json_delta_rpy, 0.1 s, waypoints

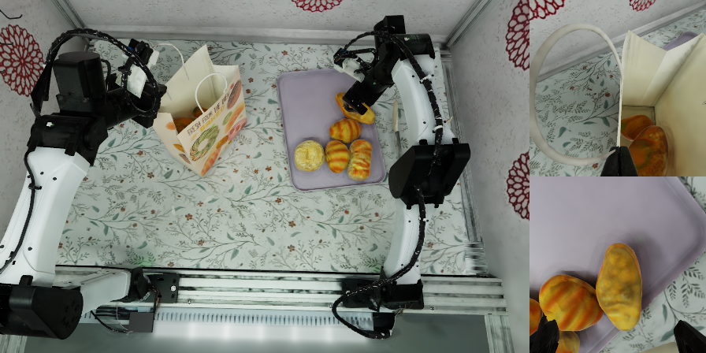R 502 -251 114, 18 10 -98, 77 -63 8, 92. L 401 222 275, 69 -41 -60, -52 -85 -2, 2. Camera 35 1 874, 29 0 -96, 2 -100 1

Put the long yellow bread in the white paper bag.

{"right": {"position": {"x": 10.0, "y": 0.2, "z": -30.0}, "rotation": {"roll": 0.2, "pitch": 0.0, "yaw": 0.0}, "grip": 0.94}, "left": {"position": {"x": -0.3, "y": -0.1, "z": 0.2}, "rotation": {"roll": 0.2, "pitch": -0.1, "yaw": -0.1}, "grip": 0.00}}
